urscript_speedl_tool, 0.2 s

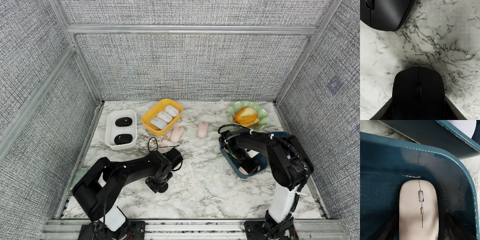R 348 843 402, 57 82 -4, 40 -33 -86, 64. L -94 860 326, -14 99 10, 66 1 76, 59. Camera 881, 1 77 63, 100 -1 0

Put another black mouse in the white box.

speedl(in_tool([0.070, 0.049, -0.128, -0.02, 0.00, -0.01]), a=5) # right
rq_move(75) # right
speedl(in_tool([0.024, -0.002, -0.138, 0.01, -0.02, 0.00]), a=5) # left
rq_move(144) # left
